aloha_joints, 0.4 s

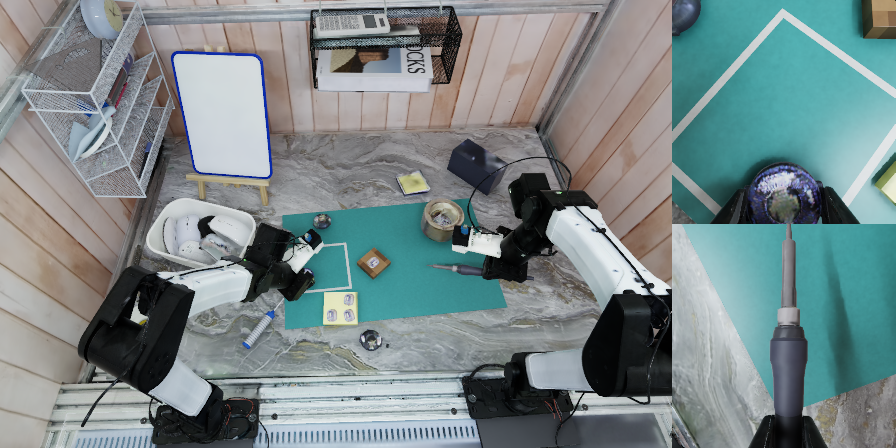R joints -3 77 57 -67 -12 -70, 225 -281 112, 6 22 -97, 92 -39 -3, 15. L joints -28 91 39 -5 11 18, 292 109 22, 36 -43 -83, -77 -64 0, 44. Camera -141 43 871, 56 -2 -83, -7 -100 -2
[-0.484, 1.588, 0.677, -0.090, 0.196, 0.315, 0.50, -0.058, 1.341, 0.996, -1.176, -0.212, -1.228, 0.17]

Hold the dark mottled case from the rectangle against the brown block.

[-0.478, 1.602, 0.682, -0.088, 0.208, 0.324, 0.35, -0.058, 1.323, 1.018, -1.187, -0.213, -1.239, 0.00]
